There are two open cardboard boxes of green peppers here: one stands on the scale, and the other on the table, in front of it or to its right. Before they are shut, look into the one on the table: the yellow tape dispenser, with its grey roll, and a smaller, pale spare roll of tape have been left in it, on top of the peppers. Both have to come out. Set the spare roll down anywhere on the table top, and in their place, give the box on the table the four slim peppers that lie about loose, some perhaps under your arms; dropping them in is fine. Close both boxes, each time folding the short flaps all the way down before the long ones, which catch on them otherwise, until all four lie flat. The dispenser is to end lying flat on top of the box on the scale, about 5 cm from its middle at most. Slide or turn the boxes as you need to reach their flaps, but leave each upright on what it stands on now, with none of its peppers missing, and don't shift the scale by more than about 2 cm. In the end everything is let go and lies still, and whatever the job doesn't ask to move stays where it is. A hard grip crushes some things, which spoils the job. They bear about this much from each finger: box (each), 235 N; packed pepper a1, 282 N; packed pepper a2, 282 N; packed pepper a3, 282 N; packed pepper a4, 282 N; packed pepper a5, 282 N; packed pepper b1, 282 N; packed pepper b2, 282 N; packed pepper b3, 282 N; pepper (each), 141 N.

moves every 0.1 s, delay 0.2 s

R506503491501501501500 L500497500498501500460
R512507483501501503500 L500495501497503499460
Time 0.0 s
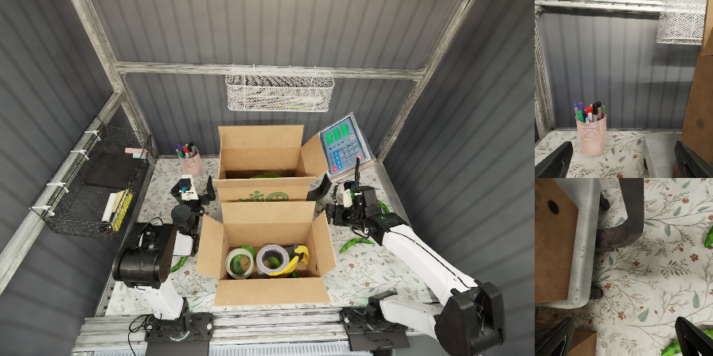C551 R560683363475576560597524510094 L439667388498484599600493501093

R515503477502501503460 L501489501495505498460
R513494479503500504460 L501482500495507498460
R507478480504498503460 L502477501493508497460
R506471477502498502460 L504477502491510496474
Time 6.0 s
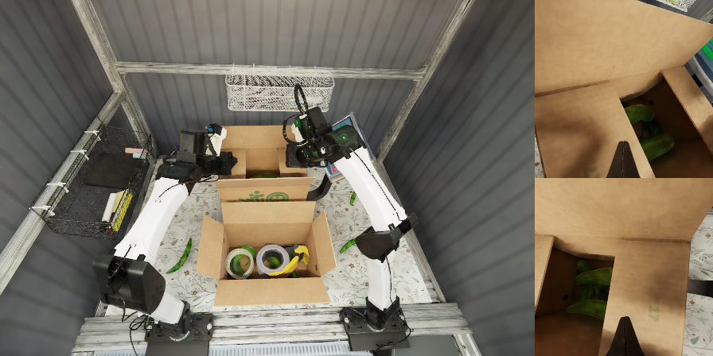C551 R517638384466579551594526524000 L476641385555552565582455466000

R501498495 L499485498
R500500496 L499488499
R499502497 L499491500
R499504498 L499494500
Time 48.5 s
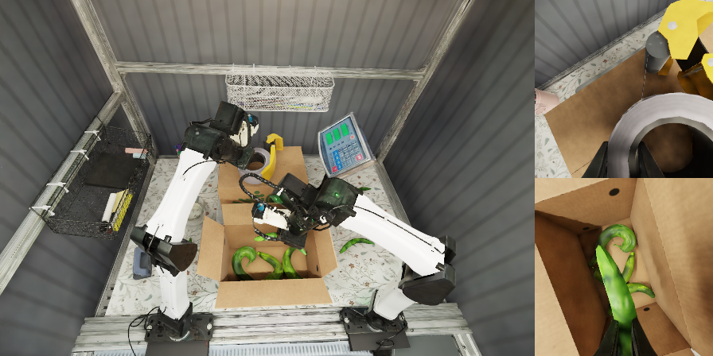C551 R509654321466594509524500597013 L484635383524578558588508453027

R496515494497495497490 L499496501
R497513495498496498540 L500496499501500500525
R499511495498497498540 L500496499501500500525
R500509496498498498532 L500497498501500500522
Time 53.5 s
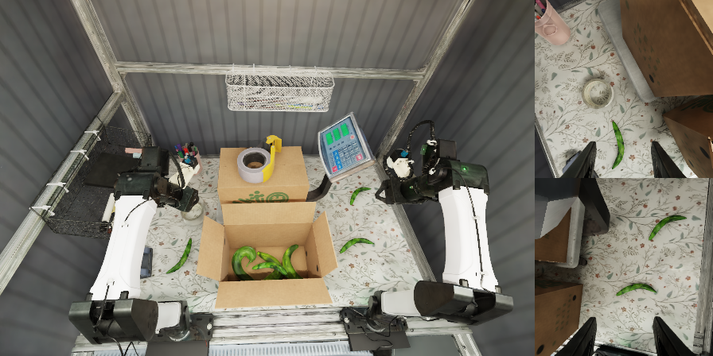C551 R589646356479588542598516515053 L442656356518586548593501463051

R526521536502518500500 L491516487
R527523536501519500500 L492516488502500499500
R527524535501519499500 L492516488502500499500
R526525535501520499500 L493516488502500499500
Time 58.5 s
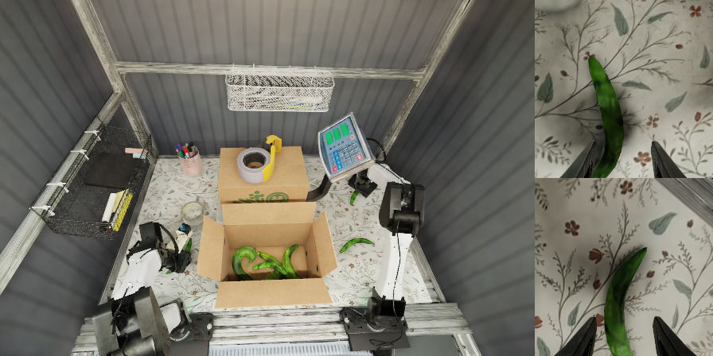C551 R608716413526592528568503427053 L430716331517593534594495468051

R496510505 L495510513504498503500
R496509504 L495509511503498503500
R497505502500501499460 L495505509502498503460
R498503501500501500460 L496503507502498503460
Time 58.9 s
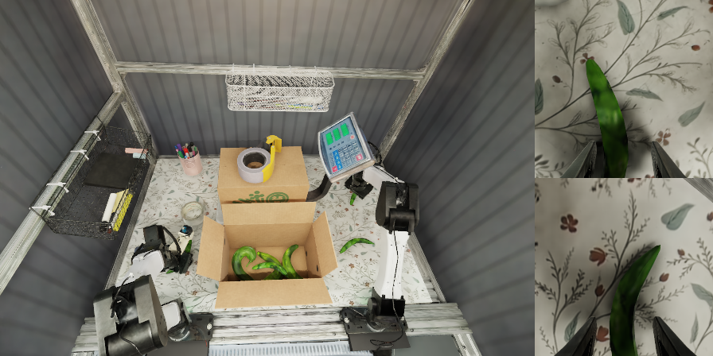C551 R607721415528592528567502426053 L429721333516592536595496468051

R498503500499500500464 L497501506501499503467
R499502498499500500484 L497501504501499502486
R498502498499500500487 L497501504500499502487
R498503497499500500487 L497501504500499502487
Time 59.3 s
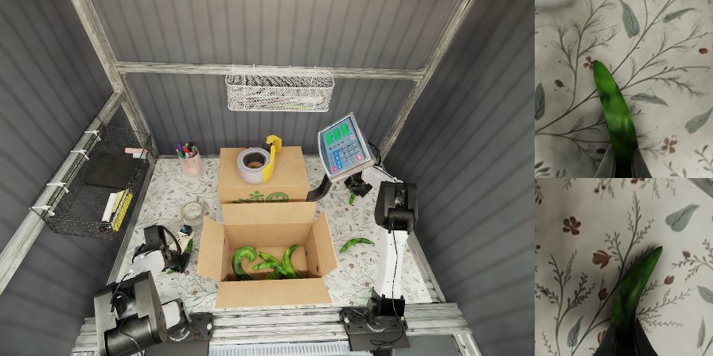C551 R607721416529591529567503426013 L429721334515591537595497468013

R498502497499500500487 L498500503
R501494496499499501490 L498492501
R503486493500499502490 L498485499
R507472490501498503490 L497471497
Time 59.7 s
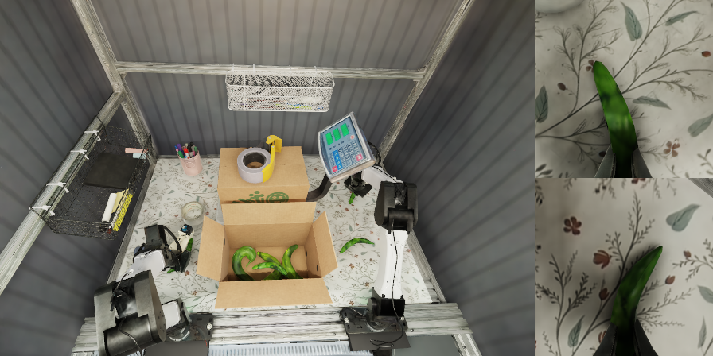C551 R607721416529591529567503426013 L429722335514591538595498468013

R509459487502497504490 L497459498
R512446485504496505490 L498451497
R514436486506496506490 L499450492
R510450489505496505490 L501467489
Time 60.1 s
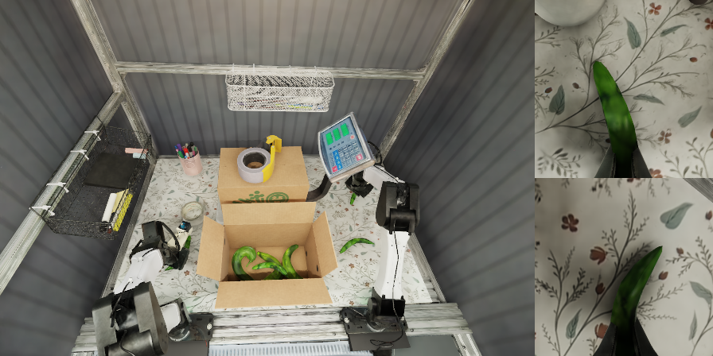C551 R607718414527592529567504426013 L428714335513591539595500469013

R503469491502496503490 L502483488497500499490
R498486492499496502490 L503496489496501498490
R497493493498496502490 L501497493
R498492495499497502490 L500496497
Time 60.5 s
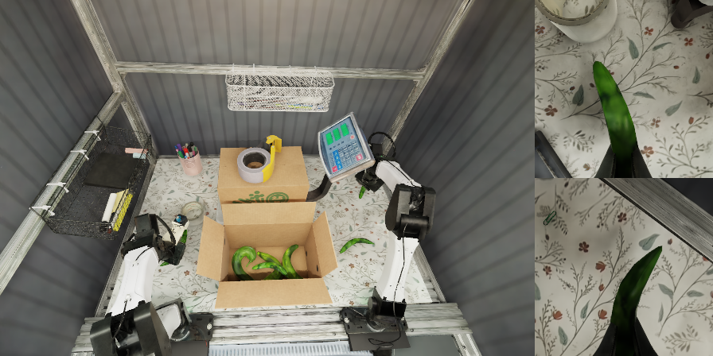C551 R612705413524591534567509427013 L428704334512591539595500470013

R498491496500497502490 L499495499
R499491497 L499494501
R499490499 L499494502
R499491499 L500495503
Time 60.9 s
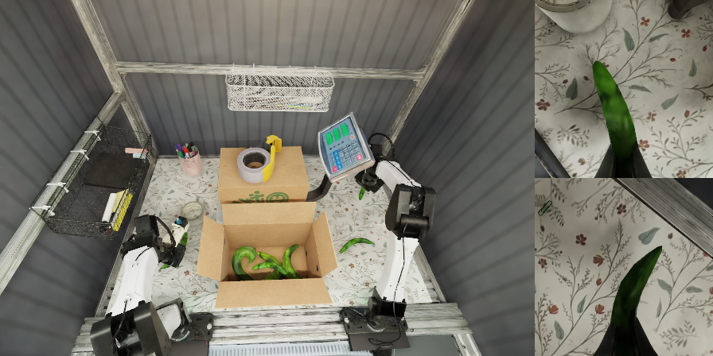C551 R611706411522592532569509428013 L428705332513592536595498470013

R500493499 L501497502
R501498499 L501498502
L501499501
R501503499
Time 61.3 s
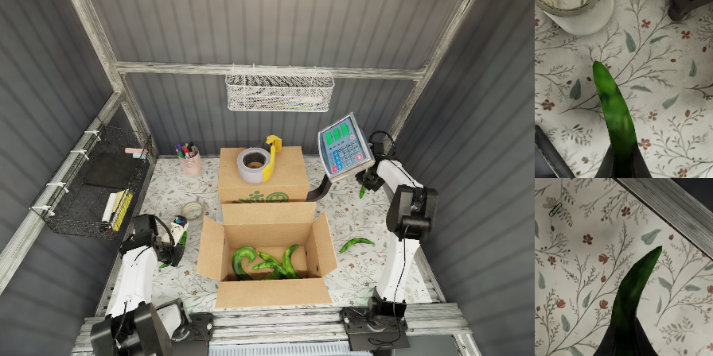C551 R610703412521592534570510429013 L428704333513592537595499469013

R501502500
R501502500
hold
R501502500
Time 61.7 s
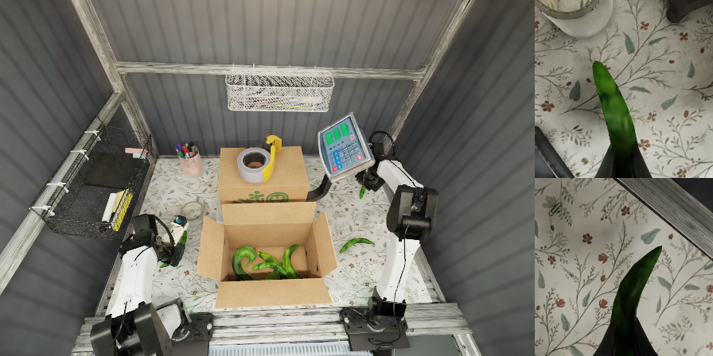C551 R610703411521592534570510429013 L428703333514592537595499469013

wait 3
R502495491500500503490
R503488482501499506490
R500474467501498510490
R496458460504496513490
R487449456505495514490
R478450452504494515490
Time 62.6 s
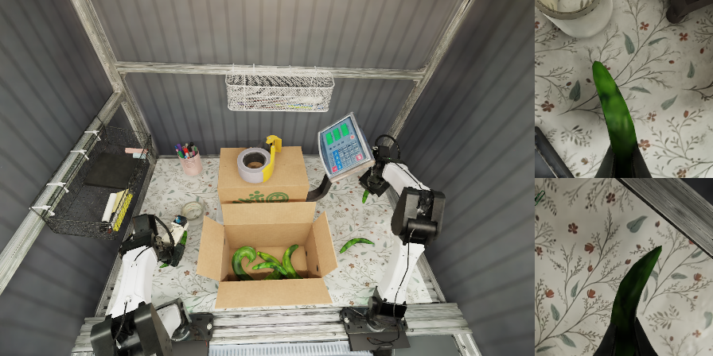C551 R612701404516593532569513428013 L428703333514592537595498469013

R470456450502494514490
R465461448500495514490
R464466450499495513490
R465469454499496512490
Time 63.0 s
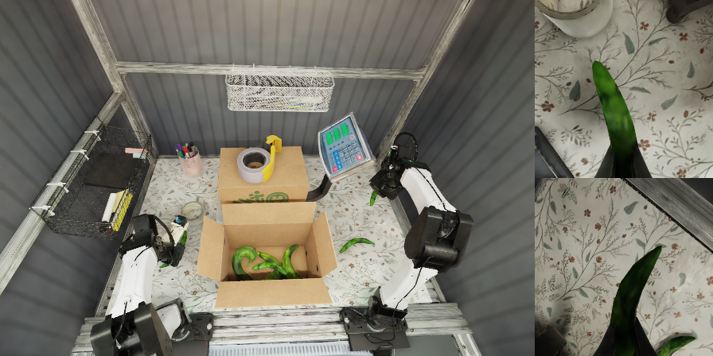C551 R608684389504592539568526432013 L428703333514592537595498469013

R466474459498497510490
R467478463498498509490
R466480466498498509490
R467481467498499509490
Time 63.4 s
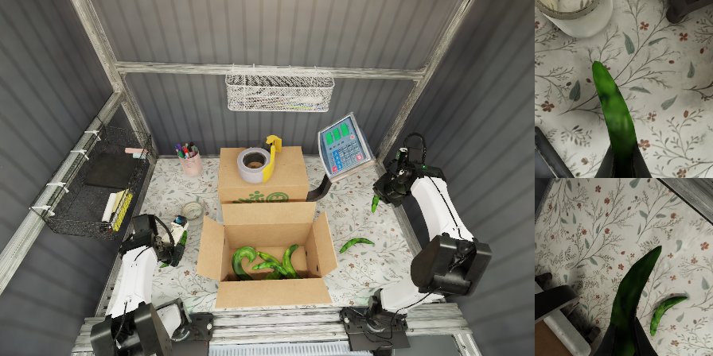C551 R600672375495591541568533435013 L428703333514592537595498469013

R467481469498499508490
R466480470498499507490
R465481471498499507490
R465479473498500507490
